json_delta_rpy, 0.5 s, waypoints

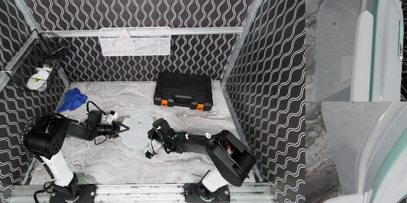R 276 -59 64, 55 44 -71, 20 76 62, 38. L 309 90 52, 21 -88 -43, -5 -45 89, 44. Camera -156 -72 869, 64 1 -77, -1 -100 -2

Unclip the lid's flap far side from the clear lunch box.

{"right": {"position": {"x": -17.6, "y": -26.8, "z": 4.5}, "rotation": {"roll": 2.9, "pitch": 0.6, "yaw": -5.2}, "grip": 0.59}, "left": {"position": {"x": 16.2, "y": 9.9, "z": 14.7}, "rotation": {"roll": -1.3, "pitch": -3.8, "yaw": 1.9}, "grip": 0.35}}
